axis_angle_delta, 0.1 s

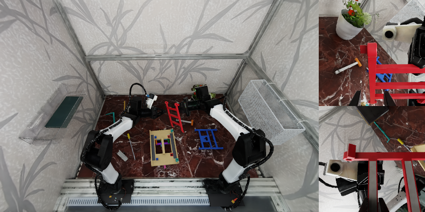R 369 -35 273, 13 91 -38, -58 -24 -78, 12. L 385 35 226, 30 -91 -28, -67 -41 62, 27. Camera -119 46 888, 64 1 -77, 0 -100 -1

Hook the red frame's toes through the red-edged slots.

right position: 0.0 0.0 0.0; gripper: 0.1
left position: 0.5 -1.4 -0.4; rotation: 0.56 0.20 0.81 0.2; gripper: 2.7
